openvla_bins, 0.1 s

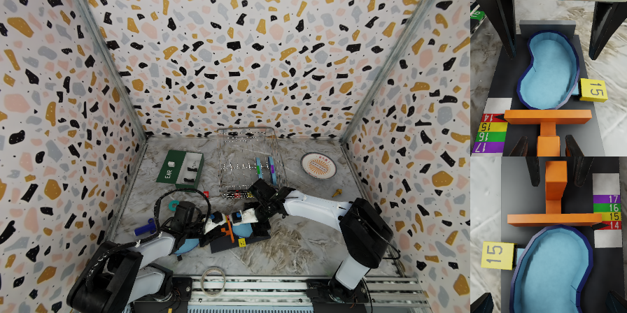R 52 277 823, -48 63 60, -24 -76 61, 90. L -53 291 812, 82 19 53, 26 72 -65, 29. Camera 870, 2 -64 -77

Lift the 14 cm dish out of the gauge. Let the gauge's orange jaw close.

128 128 128 128 128 128 246 128 127 128 128 128 128 83
